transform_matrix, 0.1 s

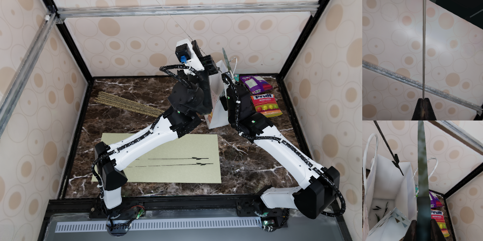R 384 -186 336, 95 -15 -28, -1 -89 46, 17. L 341 -17 571, 95 8 31, -6 -91 41, 1. Camera -172 27 985, 53 -1 -85, -1 -100 0
right matrix: 0.323 -0.007 0.946 0.384 0.434 -0.888 -0.155 -0.186 0.841 0.461 -0.283 0.336; gripper: 0.017
left matrix: -0.316 -0.063 0.947 0.341 0.413 -0.908 0.077 -0.017 0.854 0.415 0.313 0.571; gripper: 0.001

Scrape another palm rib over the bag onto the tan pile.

right matrix: 0.323 -0.009 0.947 0.384 0.433 -0.888 -0.156 -0.186 0.842 0.460 -0.282 0.336; gripper: 0.000
left matrix: -0.333 -0.080 0.940 0.344 0.406 -0.911 0.067 -0.022 0.851 0.404 0.336 0.571; gripper: 0.000
